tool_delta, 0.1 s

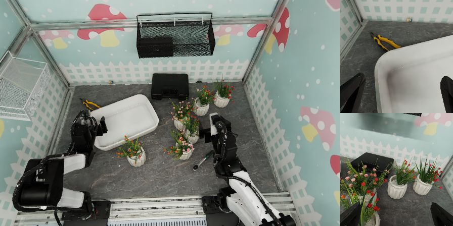R 190 739 457, -14 15 98, 97 -16 16, 92. L -378 829 515, -14 30 94, 99 4 13, 92. Camera 957, 1 83 56, 100 -1 0

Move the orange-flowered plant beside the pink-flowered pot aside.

R502464483514489495500
